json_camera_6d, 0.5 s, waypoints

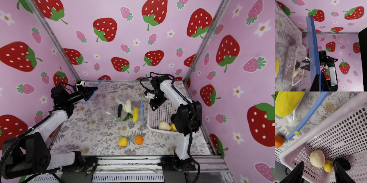R 136 116 739, -4 74 67, 71 -46 54, 58. L -270 -20 651, 82 -43 37, 0 -65 -76, 3. Camera 796, 0 -64 -77
{"right": {"position": [0.136, 0.116, 0.739], "rotation": [-0.706, -0.499, 0.502, 0.707, -0.456, 0.541], "gripper": 0.058}, "left": {"position": [-0.270, -0.020, 0.651], "rotation": [-0.567, -0.626, 0.535, -0.003, -0.648, -0.762], "gripper": 0.003}}

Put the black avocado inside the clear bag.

{"right": {"position": [0.214, 0.121, 0.722], "rotation": [-0.891, -0.268, 0.367, 0.448, -0.658, 0.605], "gripper": 0.058}, "left": {"position": [-0.270, -0.020, 0.651], "rotation": [-0.567, -0.626, 0.535, -0.003, -0.648, -0.762], "gripper": 0.000}}
